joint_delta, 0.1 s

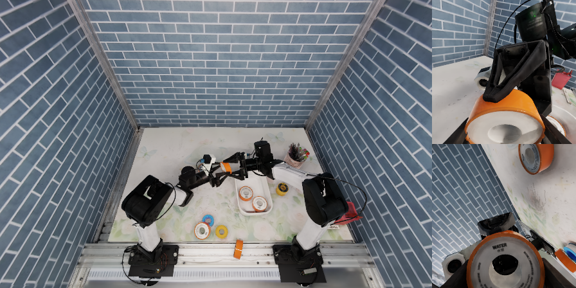R joints 22 102 60 4 -63 83, 334 -13 163, 2 96 -29, -46 -25 -85, 70. L joints -30 104 34 70 34 -15, 331 4 161, 43 -90 -1, -87 -42 26, 70. Camera -115 50 901, 63 -1 -78, 0 -100 1

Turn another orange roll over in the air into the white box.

R500499499500495498459 L500499498496503497520
